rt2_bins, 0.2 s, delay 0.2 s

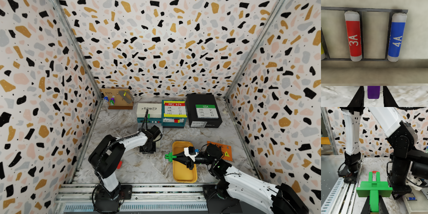R 127 -29 211, 4 100 -5, 100 -4 0, 11. L 230 119 17, 2 -3 -100, 2 -100 3, 27. Camera -100 59 905, 63 -2 -78, -1 -100 2

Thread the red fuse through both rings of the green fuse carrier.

0 128 128 128 128 128 128 239 128 128 133 129 128 127 181
